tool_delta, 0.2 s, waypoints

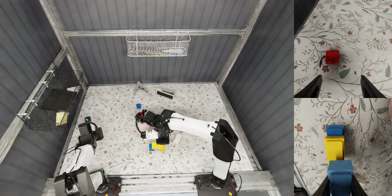R 75 793 330, 1 100 0, 1 0 100, 31. L -341 825 402, -21 72 67, 96 1 30, 63. Camera 889, -1 77 63, 100 1 0

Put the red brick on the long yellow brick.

R500500500500500500486 L519488502505509495501
